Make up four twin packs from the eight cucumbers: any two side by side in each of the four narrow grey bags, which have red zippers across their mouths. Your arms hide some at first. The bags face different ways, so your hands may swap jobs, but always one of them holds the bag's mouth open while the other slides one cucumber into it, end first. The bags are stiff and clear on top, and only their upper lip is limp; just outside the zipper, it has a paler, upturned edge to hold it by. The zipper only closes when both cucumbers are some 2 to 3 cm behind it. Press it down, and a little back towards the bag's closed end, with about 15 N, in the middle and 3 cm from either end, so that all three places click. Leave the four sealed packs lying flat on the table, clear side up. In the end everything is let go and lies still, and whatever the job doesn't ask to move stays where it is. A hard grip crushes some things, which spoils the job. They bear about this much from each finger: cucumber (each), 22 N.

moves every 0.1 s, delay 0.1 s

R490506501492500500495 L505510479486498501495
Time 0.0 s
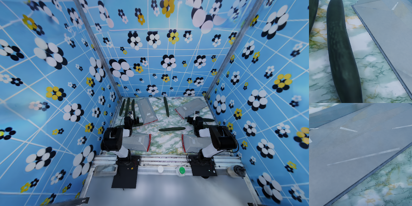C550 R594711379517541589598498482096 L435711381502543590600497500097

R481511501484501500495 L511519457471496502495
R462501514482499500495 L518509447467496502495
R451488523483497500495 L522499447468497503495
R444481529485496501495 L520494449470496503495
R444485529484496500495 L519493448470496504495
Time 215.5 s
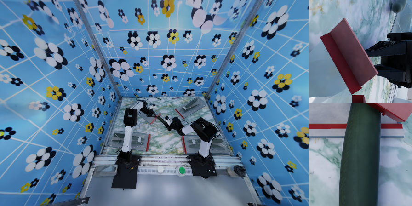C550 R514723372434547559566499575024 L496710379585542468534410472001

R454473538519499521500 L500495501494499493500
R457477535516499518500 L500495500495499494500
R461481532513499515500 L500494500496498495500
R465483529511499512500 L500494499497498496500
R467485527510500510500 L500495499497498497500
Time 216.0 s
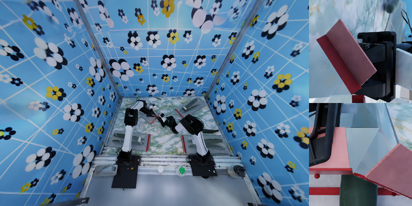C550 R500723385428529563565500576024 L496710379586539467531409474001

R468486525509500510500 L501495499497498497500
R469487523509500509500 L501495499497498497500
R471488523509500509500 L500496499497499497500
R472487523509500509500 L500497498497499498500
R480486516508500508500 L500498498
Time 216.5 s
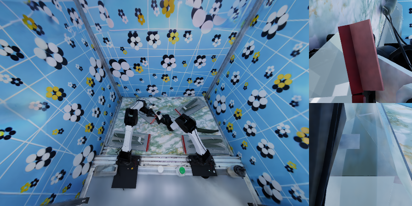C550 R488723393425520563564500577024 L495709381588536469529407476001

R489488510506501506500 L502499496
R497490506504502504500 L503500495
R498490505503502504500 L504501495
R498490505503502504500 L503501495
R498490505504502503500 L501502498
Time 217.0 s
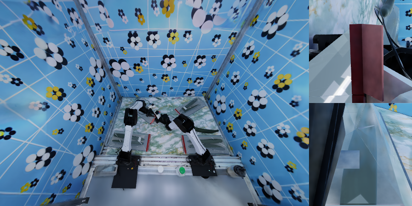C550 R487723394425518563564500577023 L495708380588535468529407478001

R498490504504501503500 L499502501
R498491503503501503500 L499502501
R498491503503501502500 L499502501
R498491502502500502500 L499502501
R498492502 L499502501
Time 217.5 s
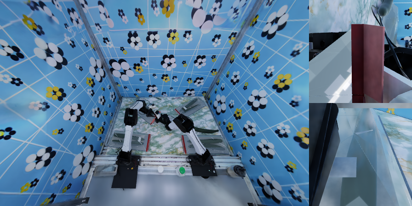C550 R487722394425516564565500576023 L495708379588534468528407478001

R498492501 L499502501
R498492501 L499502501
R498492501 L499502501
R498493501 L499502501
R498493501 L499502501
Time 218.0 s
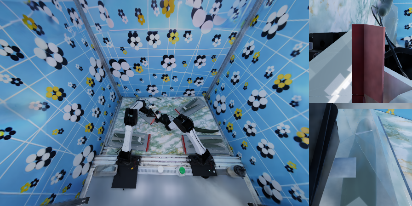C550 R487722394425516564565500576023 L495708380589534468528406479001

R498493501 L499502501
R499493501 L499502500
R499494501 L499502500
R499494501 L499503500
R499494501 L499503500
R499494500 L499502500
R499494500 L500502500
R499494500 L500502500
R499494500 L500502500
R499494500502500501514 L500502500
R499495501501500501507 L499502500
R498494500 L500502500
R496495498 L500502500
R497495498
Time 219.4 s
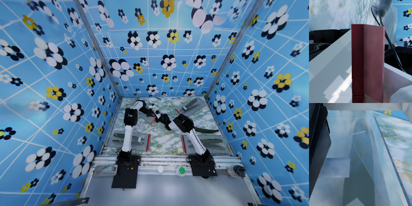C550 R487722395426516565566499575031 L495708380589534468528406479001

R497495498
R498496498
R509498488499499498500
R521501477497498495500
R536506464492498490500
R547512457488498486500 L500502500
R557518453483499480526
R564528449478500475526
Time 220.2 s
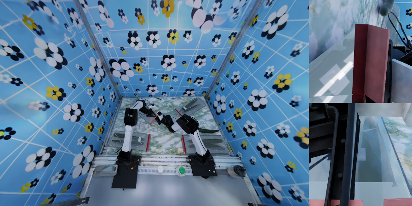C550 R496716383424521562563500577042 L495709380588536468530407477001

R562527452476501473514 L500498500
R558530453474500471500 L501496500
R556542451470499468500 L501496500
R559555447466498465500 L501496500
R565562442465494463500 L501496500
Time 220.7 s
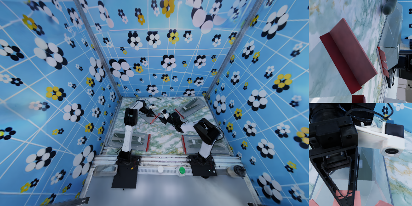C550 R508693374426529561563497577056 L495709380587537468530408477001

R570564438466489462500 L501496500
R584562435467484461500 L501496500
R594558433468480461500 L501496500
R602550433469478462500 L501496500
R606541430469476464500 L501496500
